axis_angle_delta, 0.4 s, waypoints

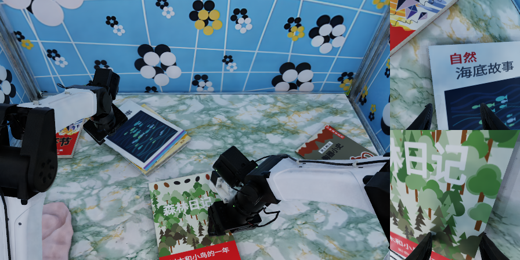R 215 -59 30, -1 33 -94, 33 -89 -31, 57. L 516 261 57, 44 14 -89, 71 -67 24, 61. Camera -101 12 716, 68 -1 -73, -1 -100 0

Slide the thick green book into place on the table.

right position: -1.8 3.7 0.4; rotation: 0.26 -0.17 -0.95 6.8; gripper: 5.6
left position: 0.0 0.0 0.0; rotation: 0.19 0.98 0.02 0.1
